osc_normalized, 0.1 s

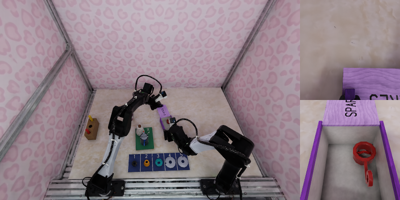R 332 -72 37, 79 22 -57, 27 -96 0, 82. L 517 -16 60, 19 -68 -71, -96 -27 1, 10. Camera -115 61 884, 64 0 -77, -1 -100 -1

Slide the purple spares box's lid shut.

[0.000, 0.000, 0.000, 0.000, 0.000, 0.000, -0.62, -0.072, -0.016, -0.002, 0.000, 0.000, 0.000, 1.00]
